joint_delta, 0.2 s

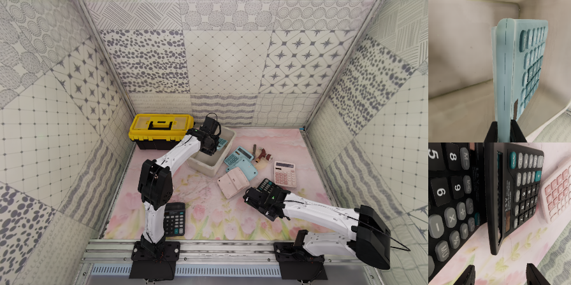R joints 56 73 45 -66 34 7, 171 -215 93, 42 -36 -83, 64 -54 55, 49. L joints -29 115 104 -46 -2 -90, 451 59 162, 47 -25 -85, 75 -40 53, 13. Camera -116 55 883, 64 1 -77, 1 -100 0

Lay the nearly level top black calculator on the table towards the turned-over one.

R464507470566509452499 L502517407612497499487
